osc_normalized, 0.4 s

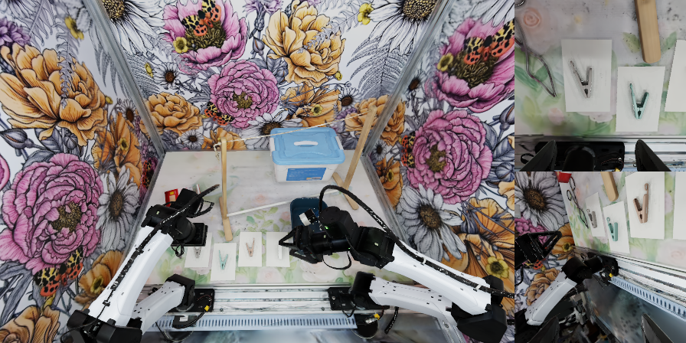R 101 -44 224, 12 81 -57, -17 -55 -82, 64. L 154 267 165, 20 -1 -98, -1 -100 0, 65. Camera -156 55 882, 65 -1 -76, -1 -100 0

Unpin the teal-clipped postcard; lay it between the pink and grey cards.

done
